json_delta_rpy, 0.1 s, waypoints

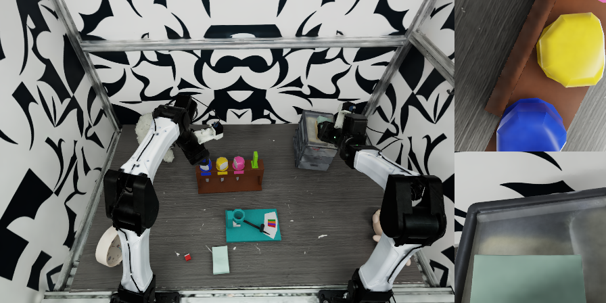R 546 -309 197, 89 6 -46, -8 -95 -29, 50. L 423 150 186, 16 -31 -94, -89 -47 0, 59. Camera -124 68 889, 63 -1 -78, -1 -100 0

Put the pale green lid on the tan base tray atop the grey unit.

{"right": {"position": {"x": 3.1, "y": 4.2, "z": -2.4}, "rotation": {"roll": -0.7, "pitch": 3.3, "yaw": 0.0}, "grip": 0.53}, "left": {"position": {"x": -0.3, "y": 0.0, "z": 0.5}, "rotation": {"roll": 0.4, "pitch": 0.0, "yaw": 0.0}, "grip": 0.66}}
